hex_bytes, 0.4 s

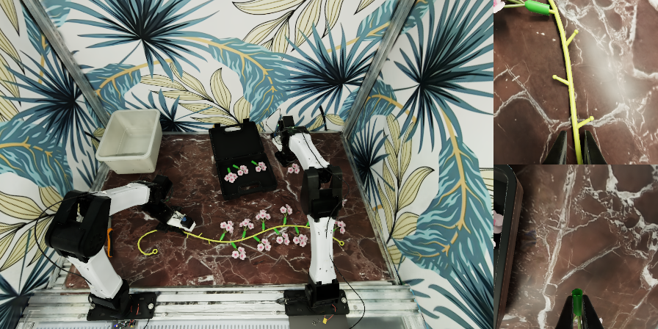R 184 804 619, 13 95 29, 84 -26 48, 10. L -226 864 334, 51 83 -23, -41 0 -91, 18. Camera 880, 1 80 60, 100 -1 0

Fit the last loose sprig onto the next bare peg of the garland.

72E5F27538BF74A825F827D78217E98F47FC684DB0
